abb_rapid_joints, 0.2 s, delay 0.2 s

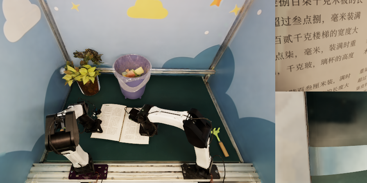R joints 57 116 86 -71 5 65, 194 -36 45, -3 -20 -98, -13 -97 20, 0. L joints 13 94 49 -56 28 21, 222 274 29, -8 -50 -86, -9 -86 50, 0. Camera -146 73 872, 64 -3 -77, -1 -100 4
T_ROB_R: MoveAbsJ [57.0,115.7,86.0,-71.0,4.8,65.2], vmax, fine, tool0;
T_ROB_R: g_MoveTo 0.0;
T_ROB_L: MoveAbsJ [13.0,94.4,49.4,-56.0,28.4,20.9], vmax, fine, tool0;
T_ROB_L: g_MoveTo 0.0;

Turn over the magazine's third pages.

T_ROB_R: MoveAbsJ [57.8,113.7,94.2,-75.7,1.8,65.4], vmax, fine, tool0;
T_ROB_L: MoveAbsJ [12.1,95.2,47.9,-53.4,28.3,20.9], vmax, fine, tool0;
